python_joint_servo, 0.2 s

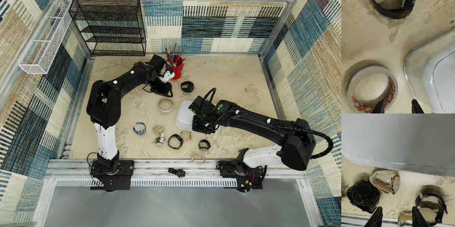R joints 53 74 53 -54 1 60, 161 -100 102, 16 19 -97, -12 -97 -21, 34. L joints -28 111 89 -50 23 -2, 355 40 103, 5 -48 -88, -50 -77 39, 30. Camera -180 25 892, 47 0 -88, 0 -100 0
right.servo_j([0.928, 1.290, 0.918, -0.938, 0.023, 1.050])
right.gripper.move(0.034)
left.servo_j([-0.495, 1.944, 1.552, -0.866, 0.405, -0.034])
left.gripper.move(0.030)

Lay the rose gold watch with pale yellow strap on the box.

right.servo_j([1.082, 1.492, 1.077, -1.045, 0.200, 1.253])
left.servo_j([-0.490, 2.062, 1.695, -1.047, 0.330, 0.155])
